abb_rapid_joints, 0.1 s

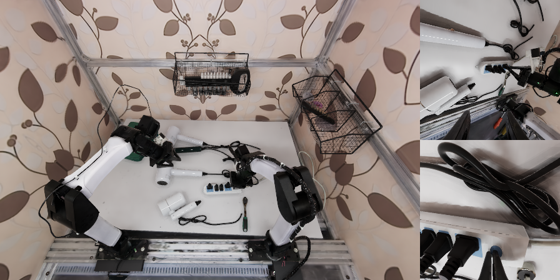R joints 19 97 57 -47 -15 17, 263 -170 42, -4 27 -96, 3 -96 -27, 0. L joints -22 92 86 -65 31 -42, 293 99 223, 7 -59 -81, 25 -77 58, 40. Camera -121 -58 878, 63 1 -78, 1 -100 -1
T_ROB_R: MoveAbsJ [19.2,97.1,57.0,-46.6,-14.8,17.0], vmax, fine, tool0;
T_ROB_R: g_MoveTo 0.0;
T_ROB_L: MoveAbsJ [-22.0,91.6,85.6,-65.2,31.3,-42.0], vmax, fine, tool0;
T_ROB_L: g_MoveTo 39.8;

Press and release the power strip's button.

T_ROB_R: MoveAbsJ [19.0,95.5,58.1,-48.9,-15.0,16.2], vmax, fine, tool0;
T_ROB_L: g_MoveTo 40.4;
